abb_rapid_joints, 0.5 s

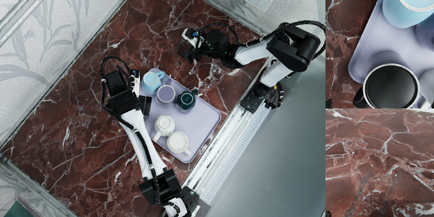R joints 5 89 22 40 -1 -6, 379 -277 66, 88 7 -47, 13 -99 9, 94. L joints -28 118 113 -73 6 33, 380 74 158, 13 -19 -97, -89 -45 -3, 94. Camera 167 168 1040, 12 -16 -98, -81 -58 -1
T_ROB_R: MoveAbsJ [4.7,89.4,21.6,40.1,-0.6,-6.1], vmax, fine, tool0;
T_ROB_R: g_MoveTo 93.8;
T_ROB_L: MoveAbsJ [-28.4,117.7,113.3,-73.0,5.9,33.2], vmax, fine, tool0;
T_ROB_L: g_MoveTo 93.8;

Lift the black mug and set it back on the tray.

T_ROB_L: MoveAbsJ [-29.7,121.4,119.8,-80.0,6.2,35.4], vmax, fine, tool0;
